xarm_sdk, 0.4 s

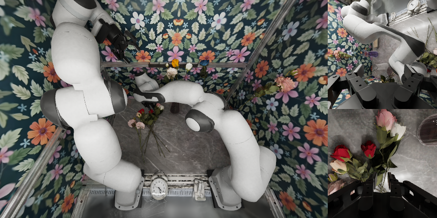R 510 189 138, -11 -15 -98, -16 -97 17, 24. L 492 240 604, -31 -64 -70, 0 74 -68, 85. Camera -91 84 916, 61 0 -79, 0 -100 0
right.set_servo_cartesian([510.1, 189.0, 138.3, 170.1, 5.0, -10.0])
right.set_gripper_position(242)
left.set_servo_cartesian([491.7, 240.4, 604.2, -136.0, -12.9, 167.6])
left.set_gripper_position(850)

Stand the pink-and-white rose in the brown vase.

right.set_servo_cartesian([526.7, 168.6, 82.1, 178.1, 5.6, -6.4])
right.set_gripper_position(233)
left.set_servo_cartesian([491.6, 240.4, 604.2, -135.9, -12.9, 167.6])
